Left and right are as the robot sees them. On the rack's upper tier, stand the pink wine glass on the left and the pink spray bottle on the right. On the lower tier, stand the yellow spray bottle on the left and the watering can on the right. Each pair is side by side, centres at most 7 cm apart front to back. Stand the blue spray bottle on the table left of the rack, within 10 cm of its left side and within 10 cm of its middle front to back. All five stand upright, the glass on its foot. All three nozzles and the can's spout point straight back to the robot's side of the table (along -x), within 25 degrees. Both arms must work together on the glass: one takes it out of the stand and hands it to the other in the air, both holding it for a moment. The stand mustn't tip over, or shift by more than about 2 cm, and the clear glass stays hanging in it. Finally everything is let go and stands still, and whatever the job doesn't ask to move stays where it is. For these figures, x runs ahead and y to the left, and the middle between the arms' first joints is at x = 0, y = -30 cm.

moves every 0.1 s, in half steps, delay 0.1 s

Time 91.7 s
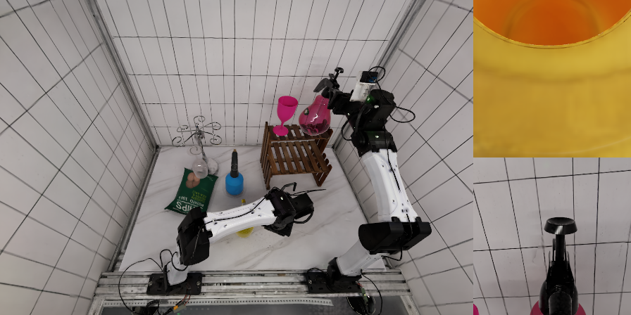C549 R600589414499496600600508501075 L545684328511598518593497462025

L543546598508482502490
L531546575507484503490
L521548557503482505490
L510546536503486505490
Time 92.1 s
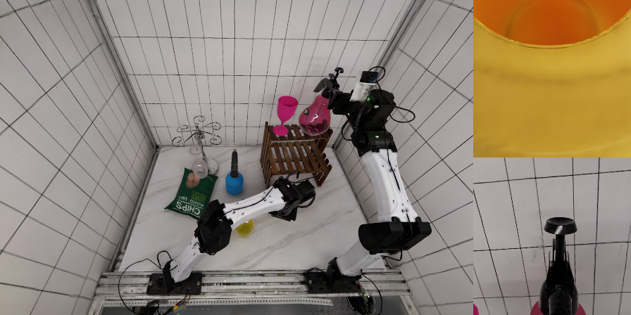C549 R600589414499496600600508501075 L553691343510597520595496470025

L504544521503488505490
L495544508502492508490
L494550506504494507490
L491558505504494507490
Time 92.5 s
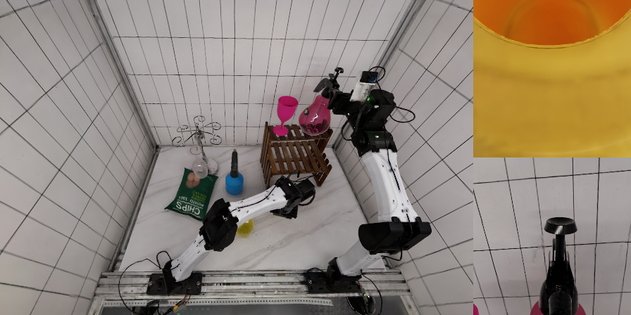C549 R600589414499496600600508501075 L555695346510597520596496474025

L490560504504496507490
L494540506505496504490
L498522508505496501490
L499512510505496501490
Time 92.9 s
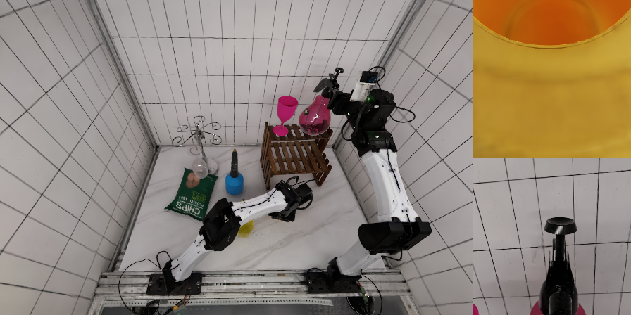C549 R600589414499496600600508501075 L554702346508598519597497474025

L494512506505496504490
L491512505503496505490
L491512505503496505490
L492512502503496505490
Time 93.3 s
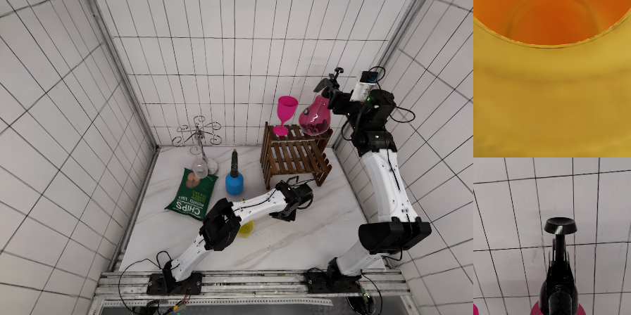C549 R600589414499496600600508501075 L555702347509598520597497475025

L492512502503496505490
L494510501
L498506501
L501504497
